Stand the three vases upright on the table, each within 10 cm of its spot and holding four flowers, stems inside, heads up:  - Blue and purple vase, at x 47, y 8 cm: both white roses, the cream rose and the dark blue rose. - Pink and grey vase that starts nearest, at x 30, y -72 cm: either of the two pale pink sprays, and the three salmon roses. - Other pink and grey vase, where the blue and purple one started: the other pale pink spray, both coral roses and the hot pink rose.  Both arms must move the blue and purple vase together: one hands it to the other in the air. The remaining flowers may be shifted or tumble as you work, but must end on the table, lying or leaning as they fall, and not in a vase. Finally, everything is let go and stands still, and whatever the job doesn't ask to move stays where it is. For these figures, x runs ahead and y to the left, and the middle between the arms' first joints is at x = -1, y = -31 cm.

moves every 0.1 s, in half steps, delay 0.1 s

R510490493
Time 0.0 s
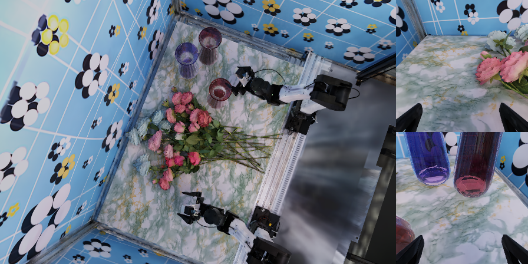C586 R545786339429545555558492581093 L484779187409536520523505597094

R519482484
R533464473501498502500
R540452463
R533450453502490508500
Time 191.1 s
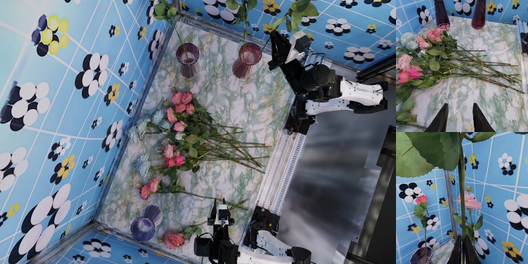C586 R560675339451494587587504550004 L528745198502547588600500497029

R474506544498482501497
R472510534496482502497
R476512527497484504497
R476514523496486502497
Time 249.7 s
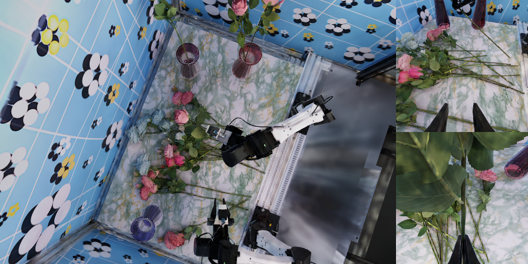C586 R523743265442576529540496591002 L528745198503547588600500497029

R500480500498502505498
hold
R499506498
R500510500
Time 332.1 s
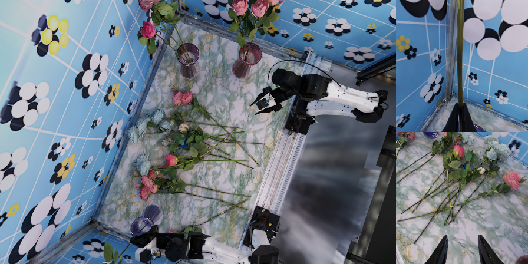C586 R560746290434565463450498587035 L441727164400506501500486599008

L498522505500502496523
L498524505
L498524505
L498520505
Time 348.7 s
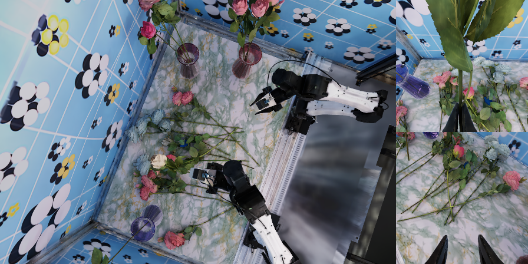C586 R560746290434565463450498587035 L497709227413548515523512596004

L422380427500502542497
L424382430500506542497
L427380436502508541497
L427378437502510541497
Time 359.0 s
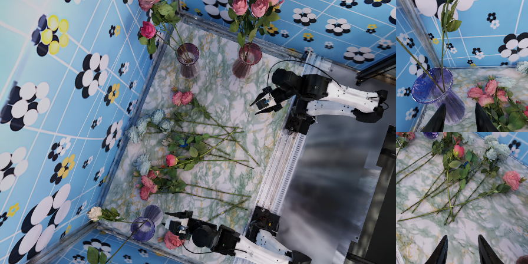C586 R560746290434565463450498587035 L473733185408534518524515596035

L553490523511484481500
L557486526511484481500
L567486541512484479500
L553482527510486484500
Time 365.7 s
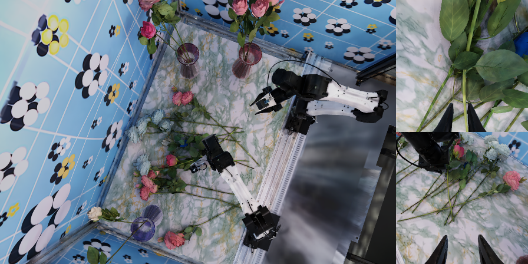C586 R560746290434565463450498587035 L513787240474597504450484585017

L479526502501502506500
L481526498499502507500
L485524496498502505500
L487526495497502504500
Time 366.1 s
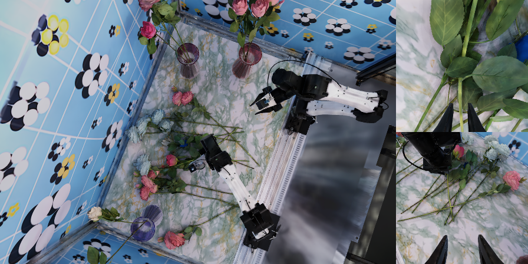C586 R560746290434565463450498587035 L511790241473596505450482585017

L487524495
L487524495
L490522494497504504500
L490522494497504504500
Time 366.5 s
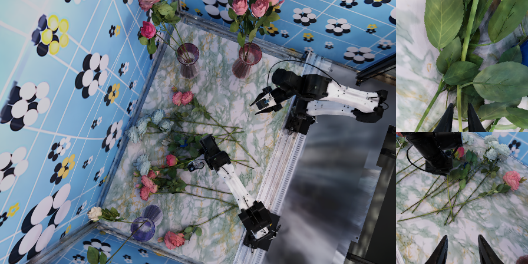C586 R560746290434565463450498587035 L510792241473596505450481584017

L490522494
L490518494
L492514493
L493510495
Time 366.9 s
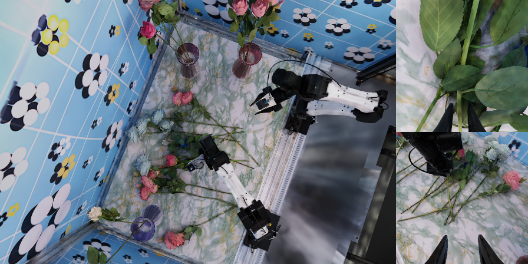C586 R560746290434565463450498587035 L509794241473596505450481585017

L495510494
L495508494
L497506495
L496502497
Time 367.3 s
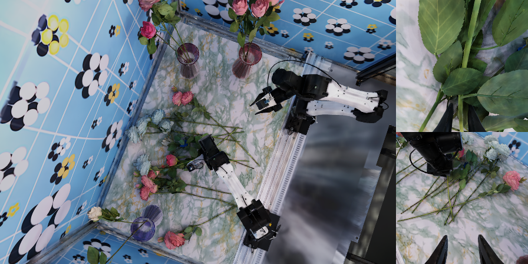C586 R560746290434565463450498587035 L509796241472596505451482585017

hold
hold
hold
hold
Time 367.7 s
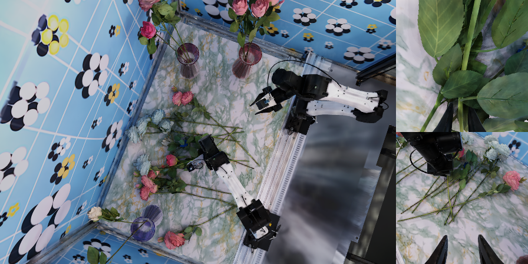C586 R560746290434565463450498587035 L508796241471596504452482586017

hold
L500500500500498500483
L500500500500498500483
L500500500500498500495
hold
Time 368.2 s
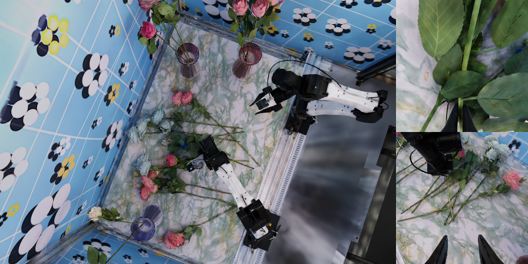C586 R560746290434565463450498587035 L508796241471596504452482586004

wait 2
L499490498497498504496
L498482496495498507496
L497466493491496513496
L496452491487496520496
L492440488485496525496
L490434485487496528496
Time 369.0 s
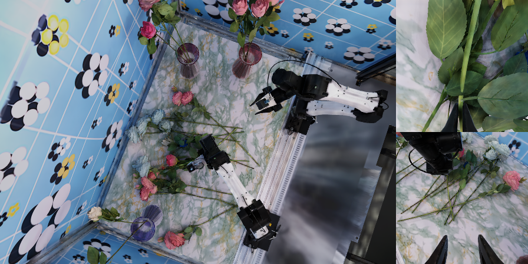C586 R560746290434565463450498587035 L508794240468595501451483585004

L483432470488496526496
L479432457488496526496
L474432442489496523496
L470438430492498520496
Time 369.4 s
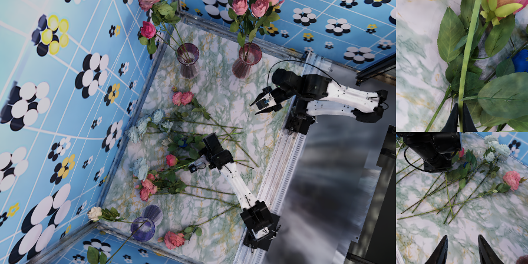C586 R560746290434565463450498587035 L507789238460591495451483586004

L470442424494500516496
L469442426494502514496
L477428440493510512496
L487416451488518508496
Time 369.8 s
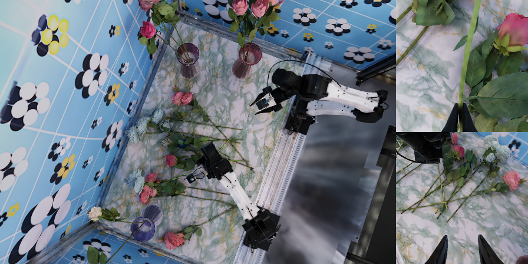C586 R560746290434565463450498587035 L503784226456589489450485585004

L506400457482530504496
L517388458477538502496
L519392466478540504496
L517398472478538506496
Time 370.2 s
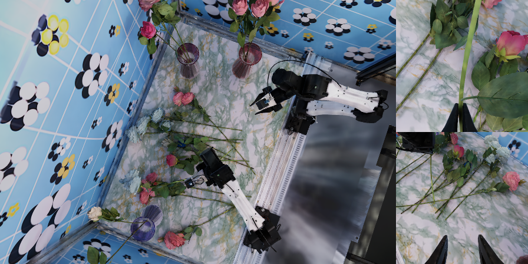C586 R560746290434565463450498587035 L503776220455588487458492590004

L513426480486528507496
L508448489492518506496
L505462497498512505496
L504466503501508506496
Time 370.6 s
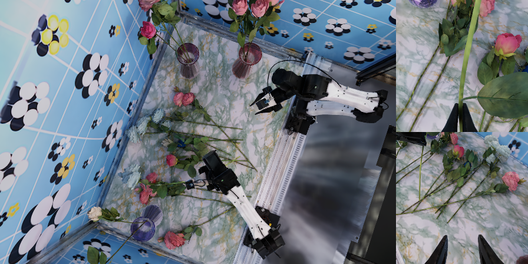C586 R560746290434565463450498587035 L505767216453587485470501595004

L502464504503506507496
L501464506503504507496
L501466506505504506496
L498474505505502506496
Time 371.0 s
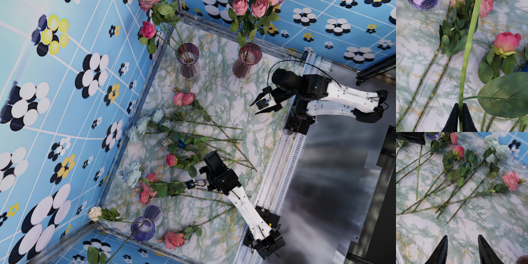C586 R560746290434565463450498587035 L505765217452586485472501596004

L498488501
hold
L499506503
L501506502
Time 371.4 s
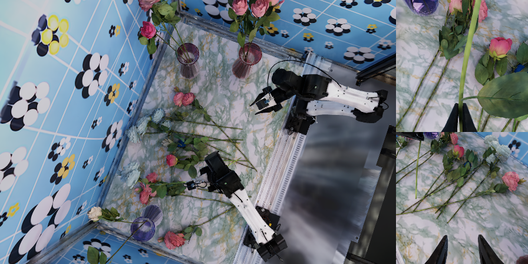C586 R560746290434565463450498587035 L505762217449585487473499596004

L501506502
L501506502
L500506500
L500506500
L500506500
L500506500
L500506500
L497512493503508496496
L491518486506516495496
L485528478513528489496
L477524476523536489496
L472522483531544490496
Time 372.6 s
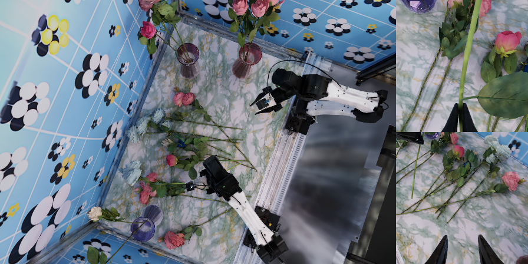C586 R560746290434565463450498587035 L504767213452587489479501598004

L471522494534552488496
L472530507534552488496
L473538513533552486496
L481554520527542482496
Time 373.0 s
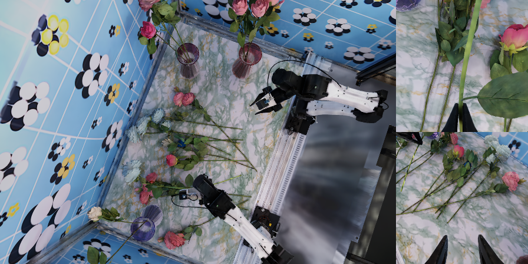C586 R560746290434565463450498587035 L500773205459591506495492600004

L484562528522534481496
L489552532517524485496
L496558529513518485496
L498550523511510486496
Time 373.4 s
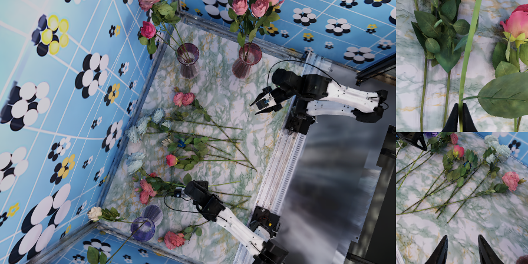C586 R560746290434565463450498587035 L498782206469594515507486599004

L494546521510506488496
L494536516510504488496
L495530513510504493496
L495526513511504495496
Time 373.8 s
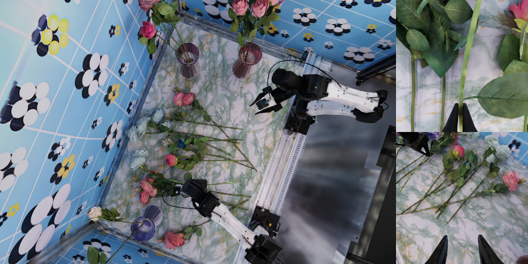C586 R560746290434565463450498587035 L498789207475595516508486599004

L497526512509504496496
L499528512508502494496
L498522510508502494496
L498522510508502494496
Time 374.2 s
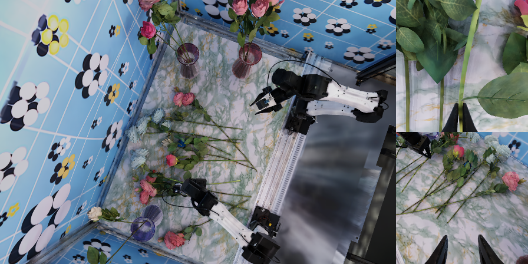C586 R560746290434565463450498587035 L498792207476596516509485599004

L498522510508502494496
L500524509508502494496
L500520509509502496496
L499514507509502496496
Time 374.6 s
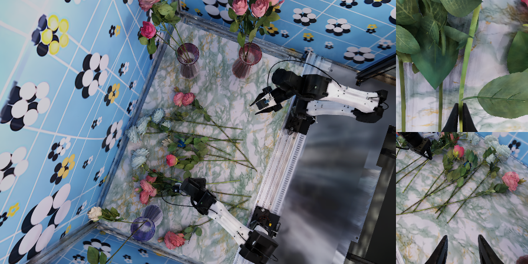C586 R560746290434565463450498587035 L497794207477596516508485599004

L501512506509502496526
L501510506509502496526
L502510508507502497520
L503510507506502495500
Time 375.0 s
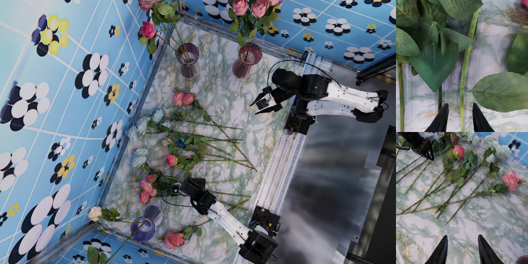C586 R560746290434565463450498587035 L497795207477596517508485598029

L504510505506502495500
L504508503
L504504503
hold
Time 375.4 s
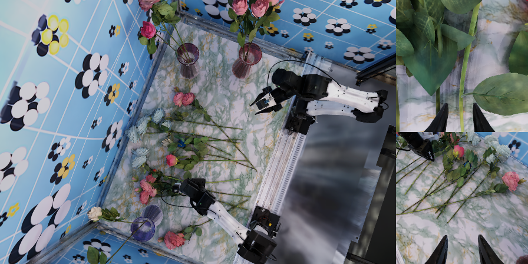C586 R560746290434565463450498587035 L497796208479596519508482598029

hold
hold
hold
R482508482498504492500 L505478496
R466516466498508483500 L511458490
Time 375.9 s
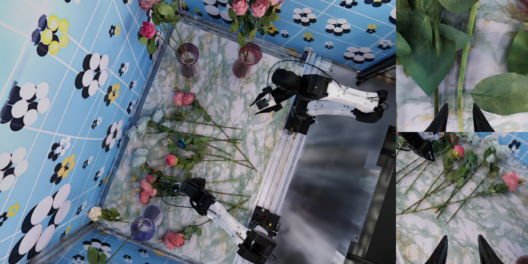C586 R560746290434566463450499587035 L497796208479596520509481598029

R447522450498512477500 L515434486
R435518454499522476500 L515412486500502504500
R430512461500528478500 L512398488501502506500
R428506462501530479495 L511406490503508510500
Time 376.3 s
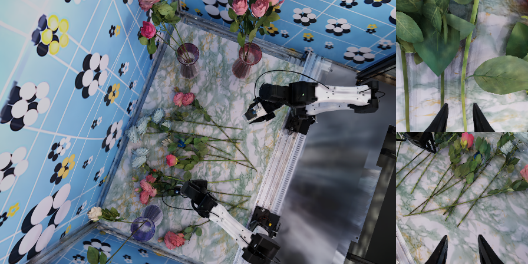C586 R555752279445575462450507586035 L500790206480596519509482598029

R425506461501532479495 L514420489501512511500
R426512458500530478500 L518432487500516509500
R430516456499530476500 L517442489500522513500
R432516455499530476500 L516446492502528517500
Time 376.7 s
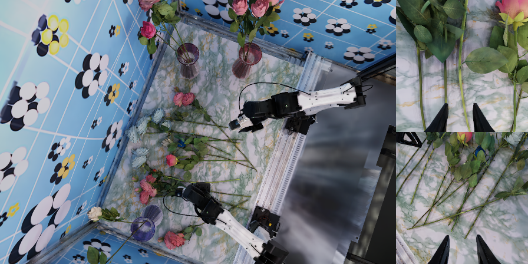C586 R545755270453582467459513590031 L502781205478595521515482597029

R437518453500528473500 L515450495501530520500
R441522451499526471495 L519456493501532520500
R444526449500526469495 L518460496501534520500
R448528452500526469500 L517460498501534520500
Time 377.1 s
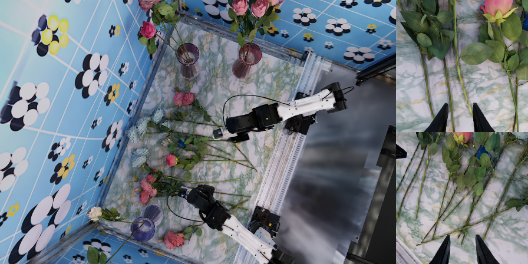C586 R534758261461587470470519594028 L504775204473593525530484594029

R451530450501524466500 L516458501503536521500
R453530449501524466500 L514458502503536521500
R456532450501524466500 L514458502503534521500
R463542451503522465500 L514454502505538524500
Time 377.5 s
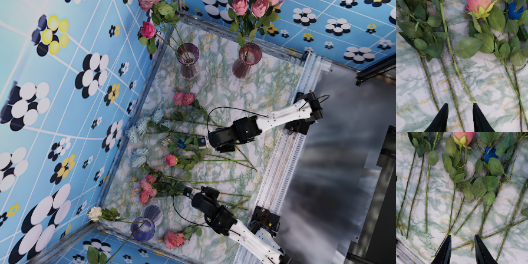C586 R523761251470591471482524595027 L507771204471591529546487588029

R468550453503520465500 L515452499506540526500
R484546468503516470500 L513458500504534522500
R498556479504512476500 L512454501505536524500
R508564485504508480500 L514454502506540526500
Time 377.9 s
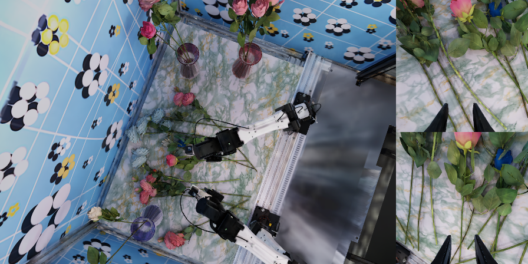C586 R515767242478594473492526596027 L510766203468588535562491578029

R504560485503506488500 L520452499510546526500
R499564485502504490500 L522446500515548526500
R499554489503502492500 L525448501522550523500
R499540494502502495500 L530454503527550520500
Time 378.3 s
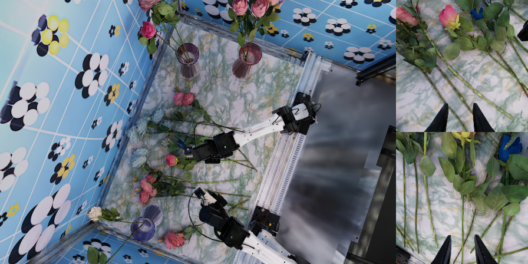C586 R515773241482595474496526597027 L513761202467583544576496564029

R500526496 L536458505530552516500
R503522496 L539456508532554516500
R505520497 L543452510535556517500
R505520497502500495500 L547452510536556516500
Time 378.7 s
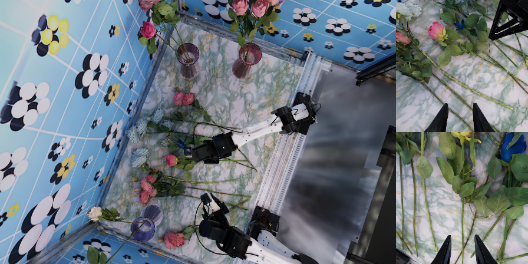C586 R514775240482595474496526596027 L516757200472575560588495547029

R505518497502500495500 L551454509537556513500
R504512498 L552454510536554514500
R503508501 L545460511529544510500
R503504501 L542462513527540509500
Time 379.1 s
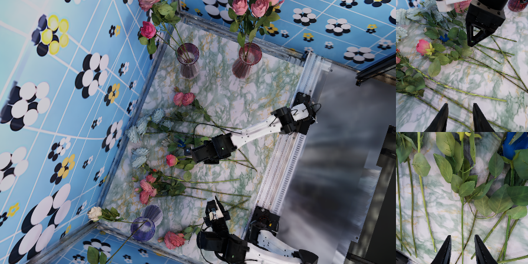C586 R515777240484595474496526597027 L520753198483564575596495526029

L534460510526534507500
L530456508525530510500
L526454507525528510500
L528454507524528508500
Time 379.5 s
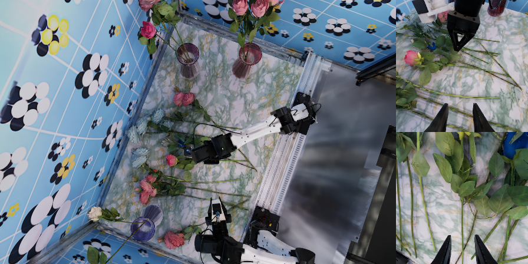C586 R515777240484595474497525597027 L524751198493558581599495511029

L525456506524526508500
L524460504521522507500
L523464507518516505500
L517466507513510505500
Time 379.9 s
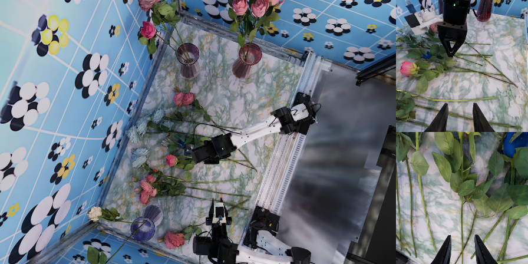C586 R515777240484595475497525597027 L526750197500552585600498500029

L512468507512506501500
L510470506510504502500
L507470505509502500500
L506476504509500500500
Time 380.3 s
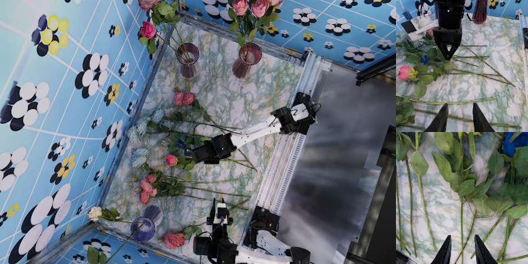C586 R515777240484595475497525597027 L527748198503550586600500497029

L505484502
L504490500
L503494501
hold
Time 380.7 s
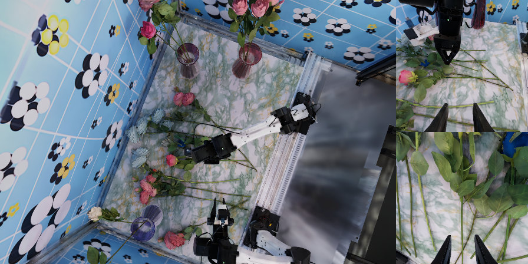C586 R515777240484595475497525597027 L528746198503547588600499497029

hold
hold
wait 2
R496512495500500500490
R492524493500500500490
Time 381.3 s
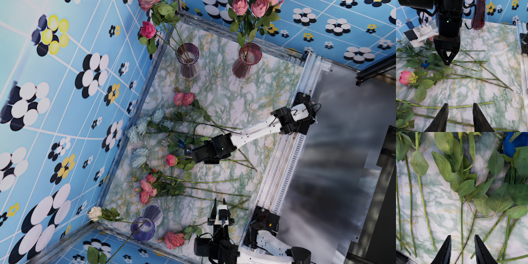C586 R515777240484595475497525597027 L528745198503547588600500497029

R489542487500498500494
R485554483
R485560478
R485560478
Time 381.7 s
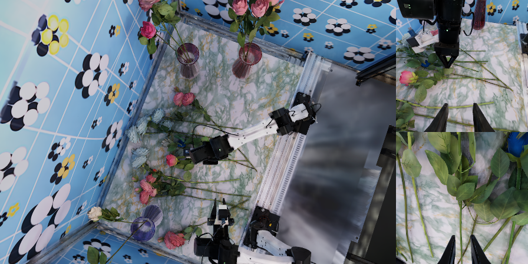C586 R514783239486596475497525597017 L528745198503547588600500497029

R486552480
R485544483
R487526486
R488524488
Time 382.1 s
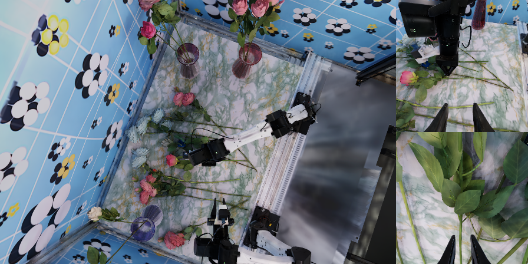C586 R513791237487596475496525597017 L528745198502547588600500497029

R490524489
R494522492
R497524493
R497524493
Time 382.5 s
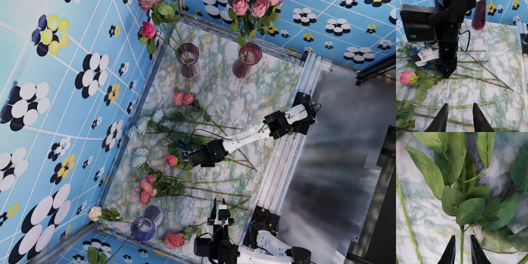C586 R512794235485596474496525597017 L528745198502547588600500497029

R496522491
R497520493
R497520495
R497520495
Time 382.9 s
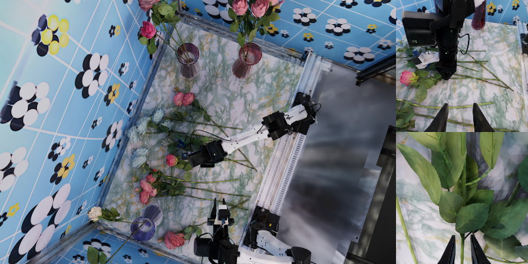C586 R511797235485596474496525597017 L528745198502547588600500497029

R497516495
R498514496
R501510497
R499506498
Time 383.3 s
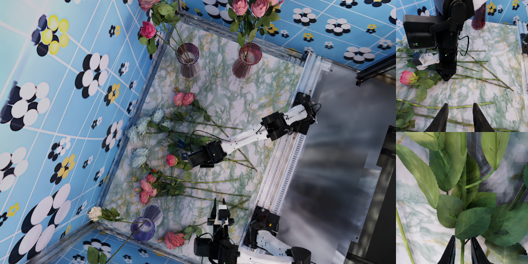C586 R511798234485596474496525597017 L528745198502547588600500497029

R499506498
R499506498
R499506498
R500506500
hold
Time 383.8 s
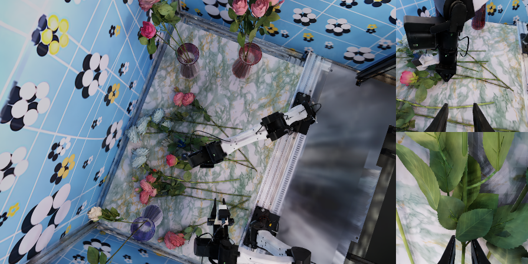C586 R511799234485595474496526597017 L528745198502547588600500497029

hold
hold
hold
R501500502502500499483
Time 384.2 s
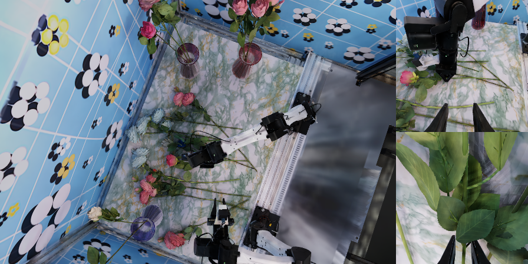C586 R511799234485595474496526597017 L528745198502547588600500497029

R501500502502500499483
R501500502500500500495
hold
hold
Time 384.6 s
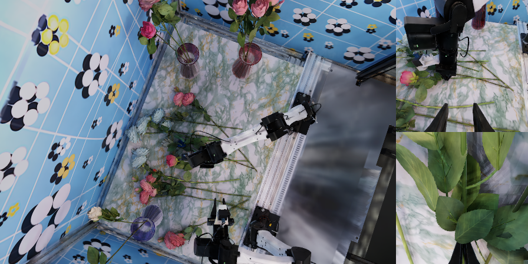C586 R511799234485595474496526597001 L528745198502547588600500497029

hold
R500490500500500504499
R498480501500502509499
R492464502501502515499
R487450500502504521499
R479428502502504528499
R469406504502506532499
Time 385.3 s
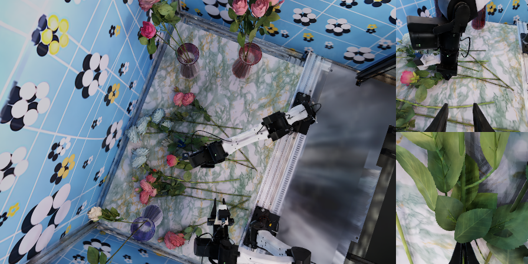C586 R512799234483595474497525597001 L528745198502547588600500497029

R469374510503506538499
R478352515504506540499
R495336518507506541499
R505330520509506542499
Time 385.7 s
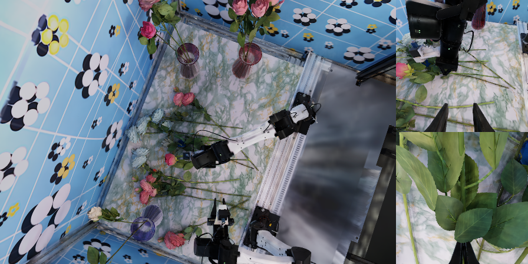C586 R510789236472594479496521598001 L528745198502547588600500497029

R517334525514506542499
R526340534516506543499
R533344544522506545499
R537344549526506550499
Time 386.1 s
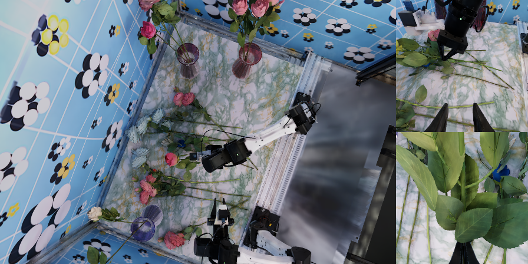C586 R512771238457589484495515599001 L528745198502547588600500497029

R528356544524506549499
R522370541522506545499
R506404530514506533499
R495434522508504525499
